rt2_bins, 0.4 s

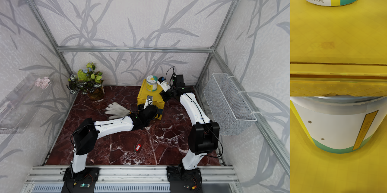R 444 -183 233, 55 47 -69, 67 -75 2, 0. L 377 -101 183, 89 -17 -42, -20 -98 -2, 74. Camera -122 -65 887, 64 -1 -77, 0 -100 1

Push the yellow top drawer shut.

0 128 129 128 128 128 128 255 127 128 128 128 128 129 46
